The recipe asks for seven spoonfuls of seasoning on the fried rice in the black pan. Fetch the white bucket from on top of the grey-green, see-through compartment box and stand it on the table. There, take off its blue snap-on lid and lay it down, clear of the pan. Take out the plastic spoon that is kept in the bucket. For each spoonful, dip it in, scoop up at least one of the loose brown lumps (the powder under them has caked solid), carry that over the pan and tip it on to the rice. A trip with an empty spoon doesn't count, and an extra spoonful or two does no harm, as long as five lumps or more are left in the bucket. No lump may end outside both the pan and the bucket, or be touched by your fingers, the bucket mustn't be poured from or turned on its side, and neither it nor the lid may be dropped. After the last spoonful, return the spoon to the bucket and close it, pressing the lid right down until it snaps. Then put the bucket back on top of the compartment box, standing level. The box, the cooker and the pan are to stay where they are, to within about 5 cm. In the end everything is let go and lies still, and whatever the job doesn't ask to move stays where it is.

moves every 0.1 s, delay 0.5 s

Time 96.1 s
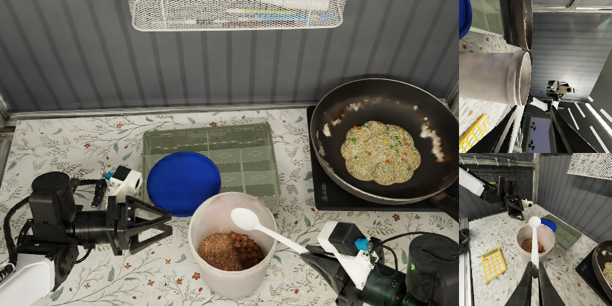C556 R527660315425534557559494581010 L473679336599508508508400501050

R524495490496517496491 L502499498498502500500
R518499499496513497491 L506500498498503500500
R512502504496509498491 L511500498498504501500
R507500503497506499491 L514501500498504502500
R504497503498504500491 L513502499498503502500
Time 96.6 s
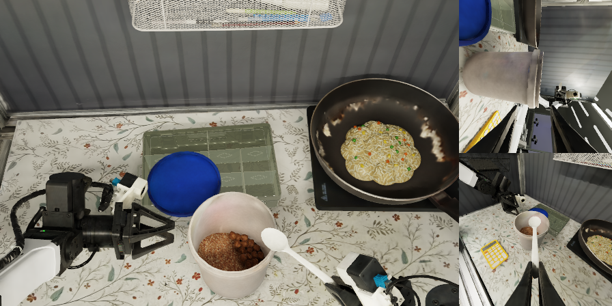C556 R535660303440543568572492569010 L472687337599512505512401503050

R502496502498503500491 L512504500497502502500
R501495502 L510504500497501501500
R500496501 L510504501497501501500
L511503502
L511504501
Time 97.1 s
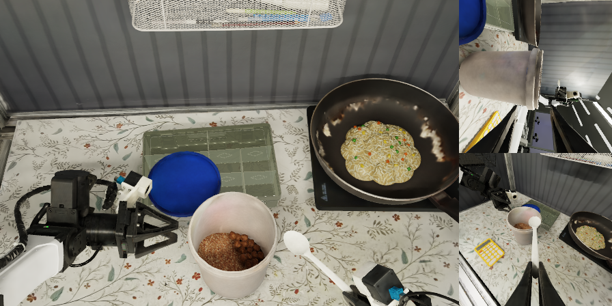C556 R539661302449546572579492561010 L476687336599514501514401501050

L511504501
L508505501497499500500
L505506500496499500500
L502506500496499500500
L502506499496500501500
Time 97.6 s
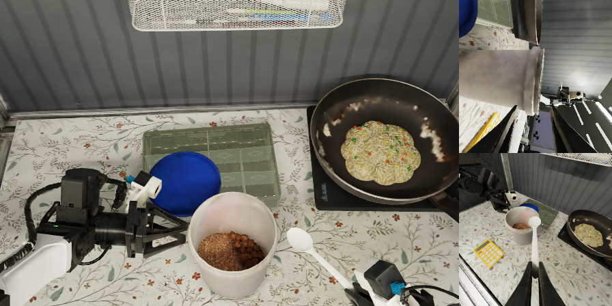C556 R540660303450547573580492560010 L479687336599515500515401501050

L502506499497500501500
L502506498496500501500
L502506498497500500500
L501505498497500500500
L500503499
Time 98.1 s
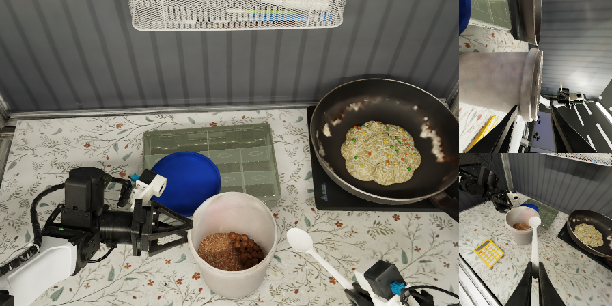C556 R540660303450547573580492560010 L480686337599514501514401500050

hold
hold
hold
L500499500501500500460
L500499500501500500460
